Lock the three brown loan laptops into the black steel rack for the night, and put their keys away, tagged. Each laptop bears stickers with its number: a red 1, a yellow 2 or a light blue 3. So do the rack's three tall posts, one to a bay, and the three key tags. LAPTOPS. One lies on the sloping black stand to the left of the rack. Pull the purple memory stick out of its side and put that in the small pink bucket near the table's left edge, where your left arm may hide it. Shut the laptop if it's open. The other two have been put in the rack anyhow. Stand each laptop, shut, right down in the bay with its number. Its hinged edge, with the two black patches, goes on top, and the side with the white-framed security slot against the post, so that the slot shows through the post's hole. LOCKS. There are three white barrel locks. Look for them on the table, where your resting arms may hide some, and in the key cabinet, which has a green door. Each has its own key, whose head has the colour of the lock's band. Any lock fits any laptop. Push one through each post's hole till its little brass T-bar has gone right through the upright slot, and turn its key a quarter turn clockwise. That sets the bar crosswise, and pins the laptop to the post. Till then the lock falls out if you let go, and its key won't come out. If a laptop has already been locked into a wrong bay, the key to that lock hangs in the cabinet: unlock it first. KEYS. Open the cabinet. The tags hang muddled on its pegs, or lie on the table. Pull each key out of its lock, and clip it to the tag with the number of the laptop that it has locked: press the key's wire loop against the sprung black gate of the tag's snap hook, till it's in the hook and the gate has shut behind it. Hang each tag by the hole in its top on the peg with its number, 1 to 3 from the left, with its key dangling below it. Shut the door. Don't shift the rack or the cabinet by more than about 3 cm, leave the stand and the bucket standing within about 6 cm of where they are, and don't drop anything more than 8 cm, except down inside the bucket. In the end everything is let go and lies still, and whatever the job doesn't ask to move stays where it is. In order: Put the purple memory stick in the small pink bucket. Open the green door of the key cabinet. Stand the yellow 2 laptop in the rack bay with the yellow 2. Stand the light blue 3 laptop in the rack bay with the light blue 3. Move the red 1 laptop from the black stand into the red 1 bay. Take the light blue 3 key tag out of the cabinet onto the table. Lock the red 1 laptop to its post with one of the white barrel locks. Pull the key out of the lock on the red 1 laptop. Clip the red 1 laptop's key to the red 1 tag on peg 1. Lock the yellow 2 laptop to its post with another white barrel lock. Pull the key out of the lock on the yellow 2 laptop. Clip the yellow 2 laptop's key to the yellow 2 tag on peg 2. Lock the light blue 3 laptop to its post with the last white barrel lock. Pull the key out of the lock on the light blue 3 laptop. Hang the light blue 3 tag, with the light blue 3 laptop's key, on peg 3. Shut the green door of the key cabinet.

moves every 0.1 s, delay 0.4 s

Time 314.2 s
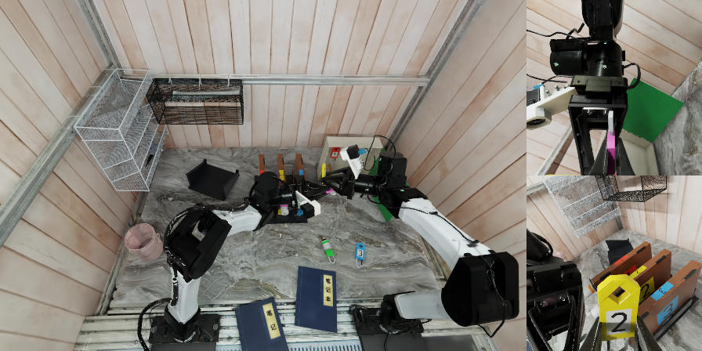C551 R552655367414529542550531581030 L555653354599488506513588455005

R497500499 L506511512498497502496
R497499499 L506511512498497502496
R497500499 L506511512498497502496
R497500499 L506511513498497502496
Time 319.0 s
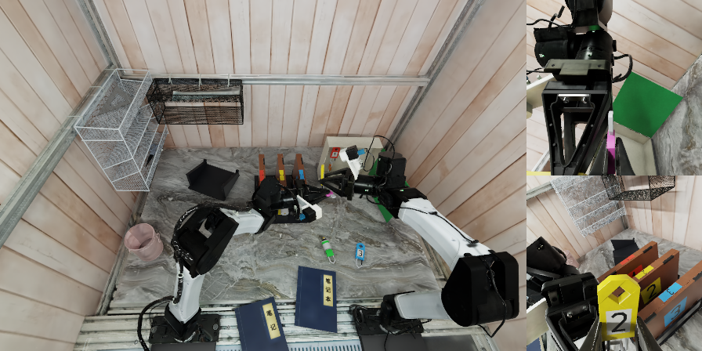C551 R551654366412529538547533582030 L557660355599488509514589456006

R501498502 L500503499
R501498502 L500503499
R501498502 L500503499
R501498502 L500503500
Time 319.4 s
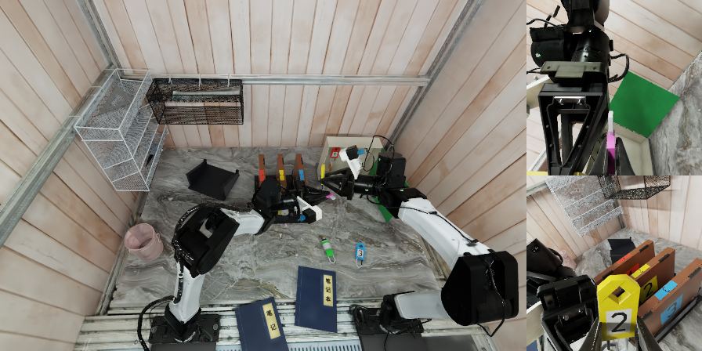C551 R551656366413530539548533581030 L557661355599489509514588455005

R501498502 L500503499
R501497501 L500502499
R501497501
R501497502
R501497501
R501496502
R500496502
R500496501
R500496502
R500496501
R501496502 L500501500499500500518
R500497501 L500501500499500500518
R500498501 L500500500499500500514
R498505495495499499490 L499488502503498497500
R497505495495499499490 L499487502503497497500
R497505495495499499490 L499487502503497497500
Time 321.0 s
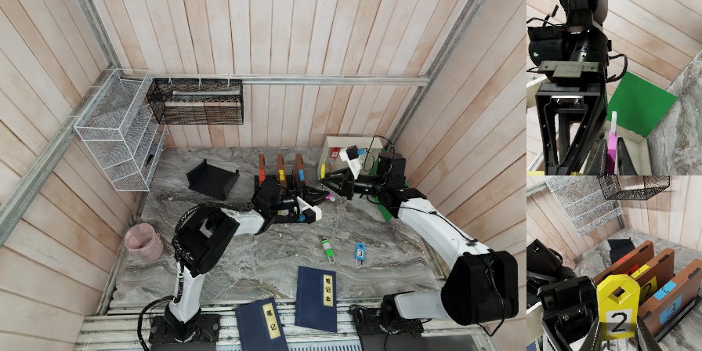C551 R552653368413527542549529582030 L557664354600493507509587452022

R498504496495500500490 L495488501503498497500
R499504496495500500490 L492488501503498497500
R499503496496500500490 L483489500503498497500
R499502497 L476489499504498497500
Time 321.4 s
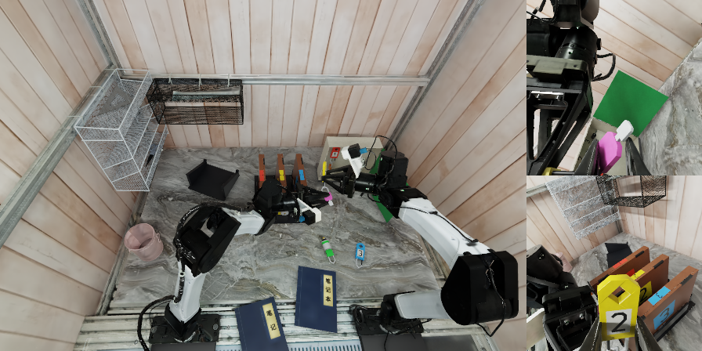C551 R552654368414527542549528582030 L557665354600493507509587452023

R499499498 L470487499504499497500
R499498499 L468485500505499496500
R499498499 L475482498506500495500
L482478496507501495500
